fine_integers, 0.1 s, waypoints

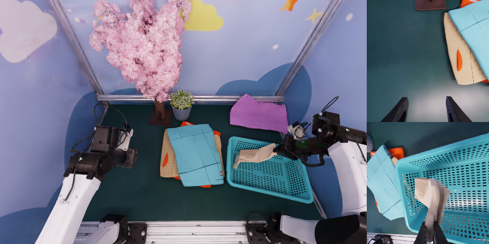R 262 -326 225, 36 29 -89, -34 -84 -42, 9. L 250 277 212, 55 -9 -83, -16 -99 0, 51. Camera -53 66 793, 63 -1 -77, 0 -100 1
26165,-32608,22550,-26702,5823,-4223,934,24988,27716,21211,29535,-2326,8894,5146

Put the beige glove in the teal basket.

25054,-38625,20011,-28677,4399,-5833,0,24976,27707,21166,29509,-2317,8906,5206
